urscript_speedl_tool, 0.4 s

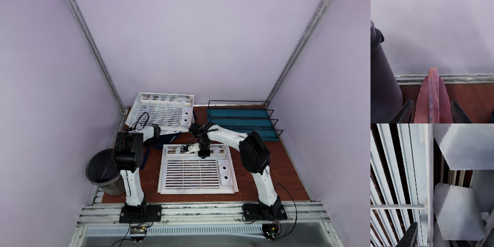R 97 826 426, 1 100 -1, 1 1 100, 35. L -357 742 449, -96 28 3, 3 0 100, 42. Camera 861, -1 78 63, 100 1 0

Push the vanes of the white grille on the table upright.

speedl(in_tool([0.029, 0.001, -0.027, 0.00, 0.00, 0.00]), a=5) # right
rq_move(149) # right
speedl(in_tool([0.000, 0.000, 0.000, 0.00, 0.00, 0.00]), a=5) # left
rq_move(130) # left
